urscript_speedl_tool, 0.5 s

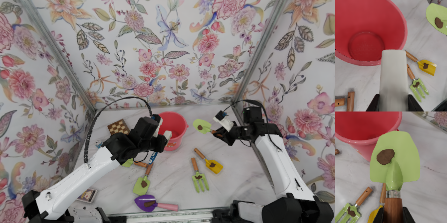R 225 588 388, -56 69 46, 66 3 75, 22. L -43 557 331, 44 74 51, 89 -29 -35, 33. Camera 822, -2 73 68, 100 3 0

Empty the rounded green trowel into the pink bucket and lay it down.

speedl(in_tool([0.111, -0.096, 0.131, 0.22, -0.17, -0.04]), a=5) # right
rq_move(255) # right
speedl(in_tool([0.129, -0.018, 0.032, -0.45, -0.39, 0.16]), a=5) # left
rq_move(255) # left
